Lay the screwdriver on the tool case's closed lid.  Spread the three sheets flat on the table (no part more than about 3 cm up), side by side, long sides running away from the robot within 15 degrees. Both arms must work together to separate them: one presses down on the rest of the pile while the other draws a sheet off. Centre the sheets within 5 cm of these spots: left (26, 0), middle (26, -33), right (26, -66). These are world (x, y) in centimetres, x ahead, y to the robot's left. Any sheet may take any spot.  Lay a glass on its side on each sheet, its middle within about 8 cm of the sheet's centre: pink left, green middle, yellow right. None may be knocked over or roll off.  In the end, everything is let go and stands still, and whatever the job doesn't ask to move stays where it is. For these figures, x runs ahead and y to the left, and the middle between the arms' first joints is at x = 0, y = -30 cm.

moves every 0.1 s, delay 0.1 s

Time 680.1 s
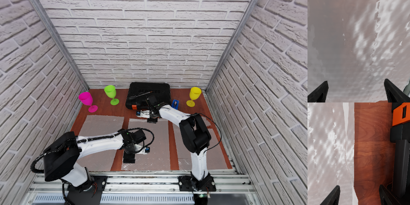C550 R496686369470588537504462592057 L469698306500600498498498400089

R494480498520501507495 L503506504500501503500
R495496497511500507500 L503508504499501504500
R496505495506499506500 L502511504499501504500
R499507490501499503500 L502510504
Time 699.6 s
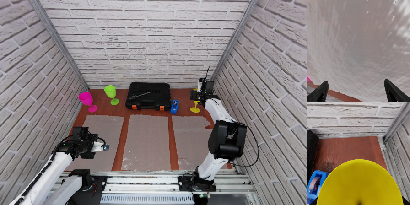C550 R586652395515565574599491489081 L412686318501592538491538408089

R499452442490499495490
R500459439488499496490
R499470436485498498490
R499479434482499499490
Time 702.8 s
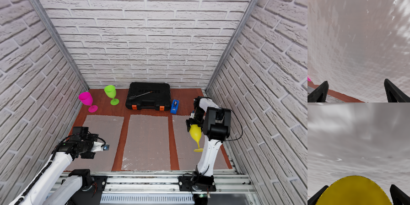C550 R580696343498593464600502497094 L412686318501592538491538408089

R501487503504500499500
R500488502503500499500
R501492501
R500497500
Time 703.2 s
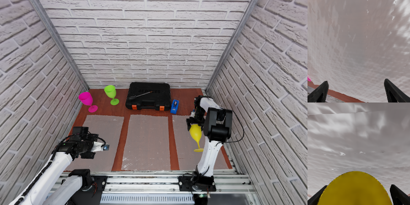C550 R581693344498594467600501497094 L412686318501592538491538408089

hold
hold
hold
hold
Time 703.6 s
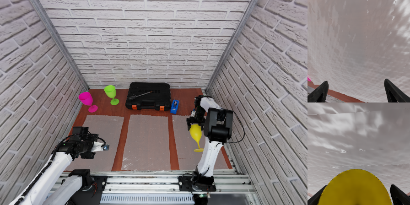C550 R581692344498595468600501497094 L412686318501592538491538408089

hold
R500502499
R500502499
R500502499
R500499501501500500500 L502494514505494496500
R500495502502499500500 L504488527510489492500
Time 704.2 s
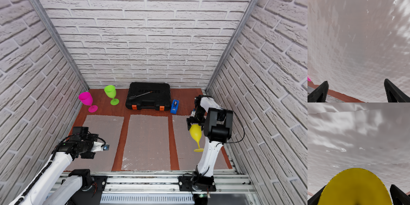C550 R581692344498594467600501497094 L412686318501592538491538408089

R500483507507499499500 L508473555519478482500
R500472511511499498500 L511459577527469474500
R501456516517499497500 L513450591531465469500
R500443521522499497500 L513447594532464466500
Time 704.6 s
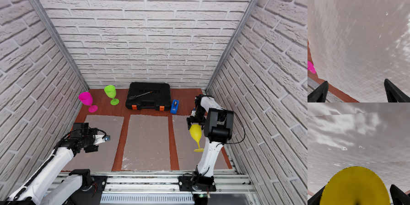C550 R581688346499596473600500497094 L413682334504585552521550416089

R500447519521499497500 L512449590531466464500
R499458515517499498500 L511450587530468463500
R498477508510499499500 L509454582529470462505
R498489505505499499500 L509455579529471461505
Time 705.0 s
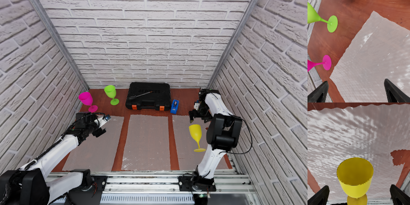C550 R582674351502599490600497497094 L415674357506570571562553442091

R499494504503499499500 L506455576530473460500
R499494504504499499500 L505455574530474460500
R499494505504499500500 L502454571530476459500
R499495504504499500500 L501453568531478458500
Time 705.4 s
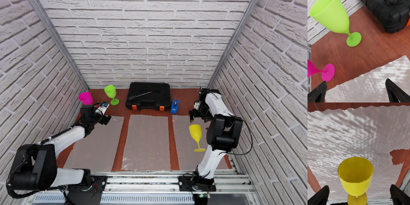C550 R581674351502599490600497497094 L417671377507554584590534471093

R499495504504499500500 L499455562530481459500
R500495504504499499500 L498457557529483461500
R500496504503499499500 L498469543522488472500
R500499502 L498479531515492482500
